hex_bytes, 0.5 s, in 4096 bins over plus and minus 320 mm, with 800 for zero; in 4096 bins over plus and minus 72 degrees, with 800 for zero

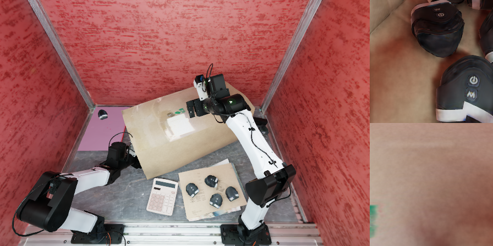R 65 541 548, -31 66 68, 91 0 41, 90. L -210 807 470, 42 57 71, 86 -1 -51, 66. Camera 878, 1 77 64, 100 -1 0

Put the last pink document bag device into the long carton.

80080080080080080001586B48378A9E776264F01D
